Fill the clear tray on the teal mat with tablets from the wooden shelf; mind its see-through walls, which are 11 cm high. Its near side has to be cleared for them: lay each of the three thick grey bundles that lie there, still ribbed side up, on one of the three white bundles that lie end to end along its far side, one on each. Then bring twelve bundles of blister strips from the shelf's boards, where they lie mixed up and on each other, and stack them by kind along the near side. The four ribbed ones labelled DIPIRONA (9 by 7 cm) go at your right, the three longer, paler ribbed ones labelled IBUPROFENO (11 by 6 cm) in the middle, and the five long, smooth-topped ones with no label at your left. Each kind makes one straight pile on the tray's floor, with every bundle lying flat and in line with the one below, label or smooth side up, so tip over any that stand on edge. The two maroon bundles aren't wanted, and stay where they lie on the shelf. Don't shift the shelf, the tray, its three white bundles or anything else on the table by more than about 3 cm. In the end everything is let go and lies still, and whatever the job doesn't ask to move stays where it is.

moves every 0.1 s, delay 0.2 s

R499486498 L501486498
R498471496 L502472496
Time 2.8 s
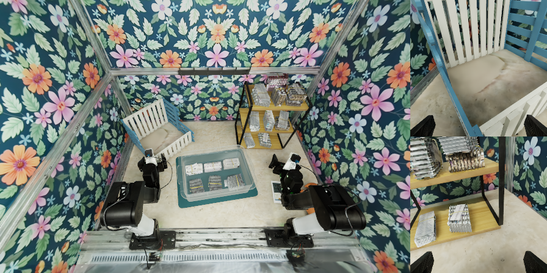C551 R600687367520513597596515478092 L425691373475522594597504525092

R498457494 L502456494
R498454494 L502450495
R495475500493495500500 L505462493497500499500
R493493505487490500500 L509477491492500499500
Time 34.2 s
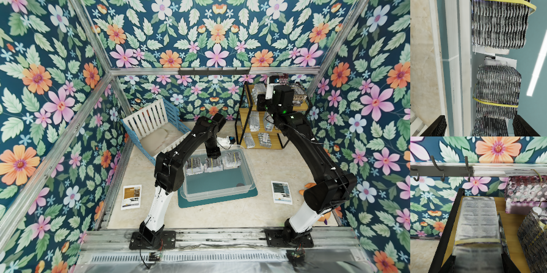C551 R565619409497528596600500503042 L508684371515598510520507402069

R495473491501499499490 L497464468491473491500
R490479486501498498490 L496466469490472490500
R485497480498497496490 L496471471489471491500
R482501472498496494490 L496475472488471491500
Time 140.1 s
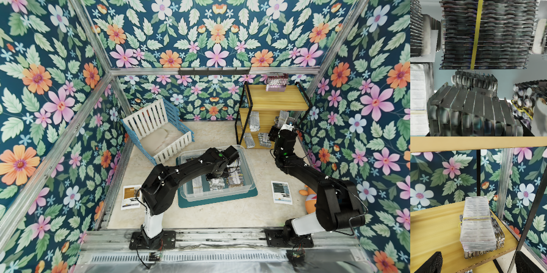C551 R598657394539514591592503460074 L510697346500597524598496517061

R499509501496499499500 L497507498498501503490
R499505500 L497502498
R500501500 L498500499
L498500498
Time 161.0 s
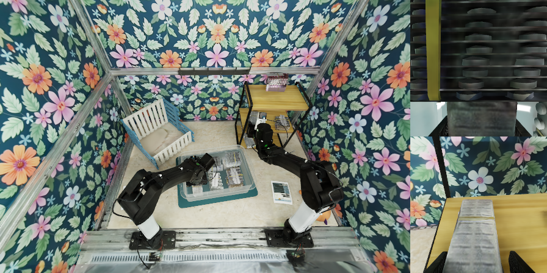C551 R567664409510522597599501490061 L484709343494596526599502516057

L502494502
L502494502
L502494502
R500502499 L502494502
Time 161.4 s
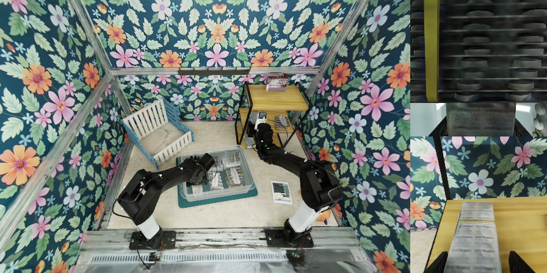C551 R567663409509520597600501490061 L484709343494596526599502516057

R500503499 L501495502
R500503499 L501496501
R500503499
R500503499
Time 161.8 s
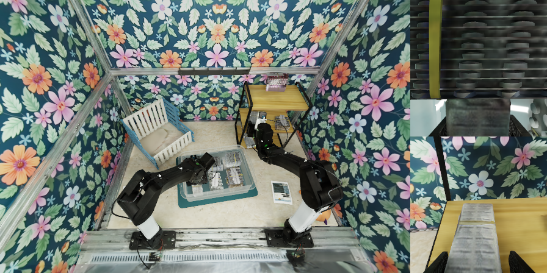C551 R567663409509520598600501490061 L485708344495596527599500516057

R500502499 L499501499
R500502499 L499501499
hold
hold
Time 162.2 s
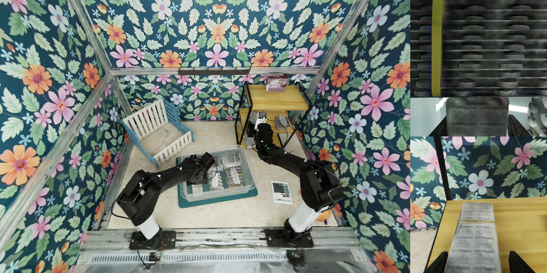C551 R567664409509520597600500490061 L485708344495596527599500516057

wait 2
R500501500499500500467 L500486499
R500501500499500500467 L499471499
R501500500500500500482 L500466500
R501500500500500500487 L498462498
R501500500500500500487 L495463495
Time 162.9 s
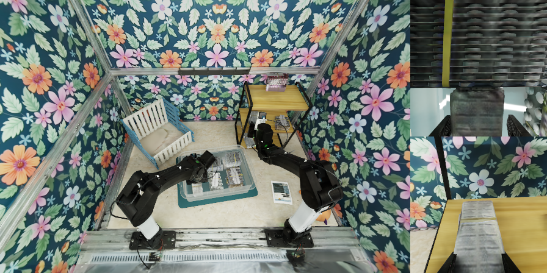C551 R567664409509521597600500491042 L486701345497596528599499516057

R501500500500500500487 L494476493497500502500
L496474495497499500500
L497472495497497499500
R500491499 L502465499498496496516
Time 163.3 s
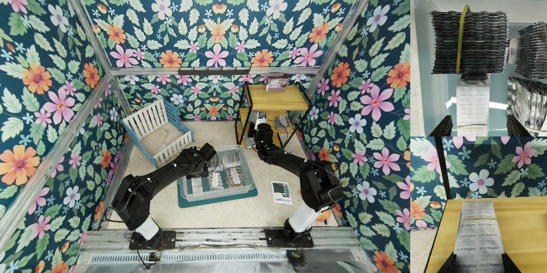C551 R567664409509521597600500491042 L486690345497596529599498516057

R500483497 L504462501499495493516
R498480483500499499490 L504467500498494493509
R496477468500498497490 L504471500498493492500
R496477465500497497490 L504478499498494494500
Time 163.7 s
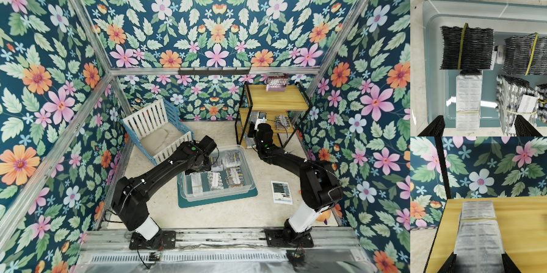C551 R567664409509522597600500491042 L488677347502595531598492520073

R494479460501496496490 L504483500498494494500
R492482459502496496490 L505485501498495494500
R492486454502495495490 L507484503498495493500
R493485465503496496490 L506489502498496495500
